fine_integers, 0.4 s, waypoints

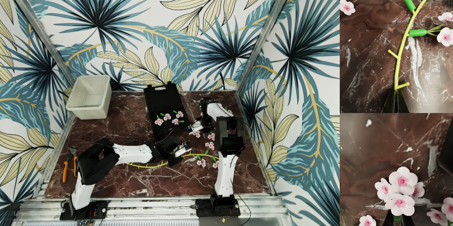R 404 -290 13, -1 2 -100, 95 31 0, 10. L 246 -147 14, 21 -59 -78, -95 -32 -1, 5. Camera -99 -74 880, 60 -2 -80, -2 -100 1
40362,-28975,1313,-18314,-25294,-203,962,24611,-14674,1377,21547,-15509,7630,454

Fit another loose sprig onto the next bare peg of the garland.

40521,-29041,1707,-18395,-25272,-316,216,23739,-13752,-1329,21881,-15799,6635,0
